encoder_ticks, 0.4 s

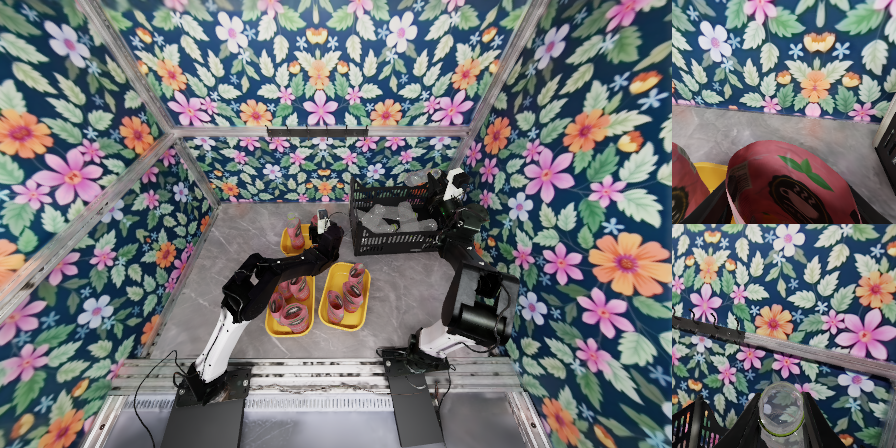R joints -27 90 54 64 -36 7, 440 -418 389, 91 19 36, 13 -97 18, 28. L joints -47 136 94 25 -56 -12, 501 -44 132, 97 16 -18, 14 -99 -7, 63. Camera -56 -50 803, 63 -7 -78, -11 -99 0
1745,3075,2663,2778,1642,2127,28,1509,3599,3115,2328,1411,1915,63

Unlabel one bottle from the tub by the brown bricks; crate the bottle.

1745,3076,2662,2778,1642,2127,0,1500,3606,3120,2341,1371,1909,59
